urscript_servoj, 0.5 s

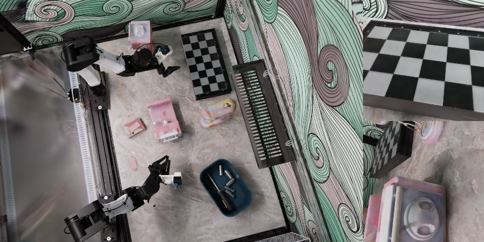R joints 24 86 20 43 -26 55, 299 -90 109, 58 74 -36, 12 -51 -85, 27. L joints 10 87 23 43 -5 -3, 384 382 121, 91 24 -35, 26 -97 2, 93. Camera 343 -236 1417, 3 23 -97, 99 -13 0
servoj([0.4147, 1.4991, 0.3405, 0.7446, -0.4551, 0.9672]) # right
rq_move(180) # right
servoj([0.1694, 1.5102, 0.3950, 0.7537, -0.0897, -0.0502]) # left
rq_move(0) # left

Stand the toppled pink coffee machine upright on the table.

servoj([0.4767, 1.5556, 0.3348, 0.8843, -0.4744, 1.1488]) # right
rq_move(181) # right
